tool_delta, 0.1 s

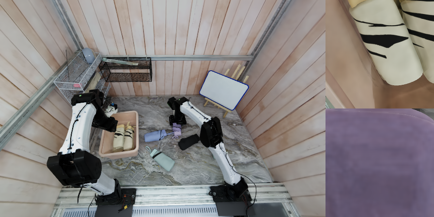R 106 777 474, 0 100 -2, 100 0 7, 64. L -300 586 336, -1 100 6, 96 3 -29, 65. Camera 800, 0 77 63, 100 0 0

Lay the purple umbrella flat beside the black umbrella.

R500501499499500500501 L500500500500500500499
